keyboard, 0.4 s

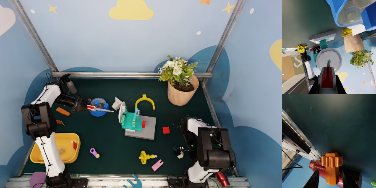R 320 853 237, 41 77 -49, 26 41 87, 41. L -303 748 502, 87 50 -3, 18 -26 95, 22. Camera 898, 0 77 63, 100 0 0

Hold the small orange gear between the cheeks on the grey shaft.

R> d2 f5 s4 L> x22
